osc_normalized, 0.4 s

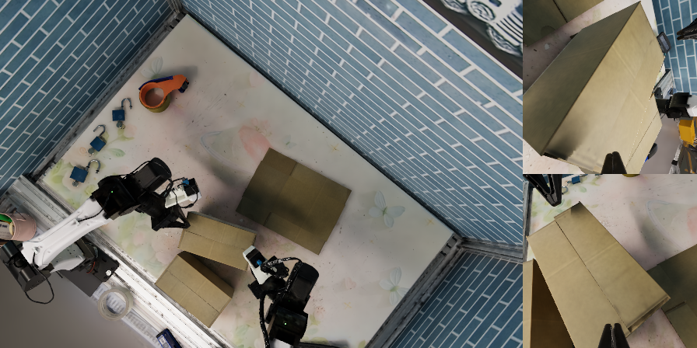R 322 -88 223, 7 79 -61, 96 -22 -18, 0. L 286 103 214, 1 -78 -63, -34 -59 73, 0. Camera 445 -27 1355, 6 5 -100, 62 -79 0

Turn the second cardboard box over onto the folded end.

[0.191, -0.234, -0.088, 0.288, 0.618, -0.425, 1.00, -0.086, 0.221, -0.049, -0.216, 0.481, 0.538, 1.00]
